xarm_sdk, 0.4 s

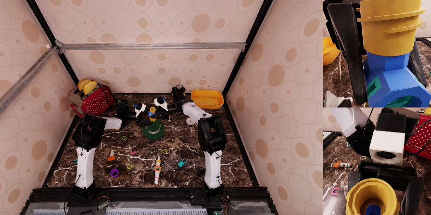R 399 -10 187, -10 96 -26, 99 11 0, 31. L 401 -5 144, -10 -99 -4, -99 10 -1, 68. Camera -131 -52 878, 64 -1 -77, -1 -100 1
right.set_servo_cartesian([399.2, -9.9, 187.4, 179.4, -75.0, 96.7])
right.set_gripper_position(295)
left.set_servo_cartesian([400.7, -4.5, 143.7, -171.2, -87.8, -104.7])
left.set_gripper_position(650)

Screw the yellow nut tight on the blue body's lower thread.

right.set_servo_cartesian([403.1, -9.4, 186.5, 182.5, -74.4, 92.8])
right.set_gripper_position(196)
left.set_servo_cartesian([401.2, -4.4, 145.6, -175.0, -87.9, -101.3])
left.set_gripper_position(655)
